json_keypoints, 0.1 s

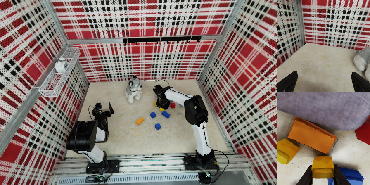R 409 -128 34, 14 -10 -98, -44 -90 3, 31. L 370 332 148, 98 17 -4, 17 -98 6, 95. Camera -135 68 881, 65 0 -76, -3 -100 -2
{"right": {"points": [391.9, -115.3, 152.3, 420.4, -104.9, 33.4, 397.8, -150.5, 34.9]}, "left": {"points": [252.0, 311.6, 153.0, 380.1, 275.9, 151.3, 360.1, 388.5, 144.3]}}

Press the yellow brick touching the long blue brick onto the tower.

{"right": {"points": [396.3, -112.0, 197.6, 419.5, -112.4, 79.4, 412.1, -131.0, 79.7]}}
